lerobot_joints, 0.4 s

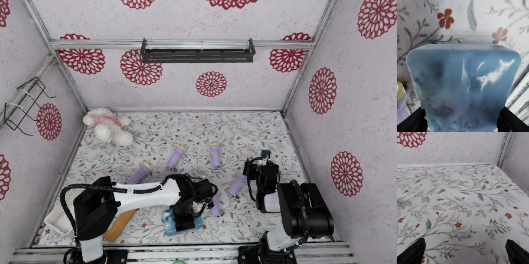R joints -2 89 14 54 6 2, 360 -334 75, 93 -14 -34, -14 -99 1, 94. L joints -65 109 76 -62 1 11, 134 6 46, -2 6 -100, -97 -23 1, 81. Camera -139 -42 887, 64 -2 -77, -3 -100 1
{"right_j1.pos": -1.8, "right_j2.pos": 88.9, "right_j3.pos": 13.7, "right_j4.pos": 54.3, "right_j5.pos": 6.1, "right_j6.pos": 2.2, "right_grip.pos": 100, "left_j1.pos": -65.2, "left_j2.pos": 108.7, "left_j3.pos": 76.4, "left_j4.pos": -61.6, "left_j5.pos": 0.7, "left_j6.pos": 10.9, "left_grip.pos": 86}

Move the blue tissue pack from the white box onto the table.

{"right_j1.pos": -1.8, "right_j2.pos": 88.9, "right_j3.pos": 13.7, "right_j4.pos": 54.3, "right_j5.pos": 6.1, "right_j6.pos": 2.2, "right_grip.pos": 100, "left_j1.pos": -66.0, "left_j2.pos": 109.1, "left_j3.pos": 74.9, "left_j4.pos": -56.9, "left_j5.pos": 0.8, "left_j6.pos": 9.5, "left_grip.pos": 72}
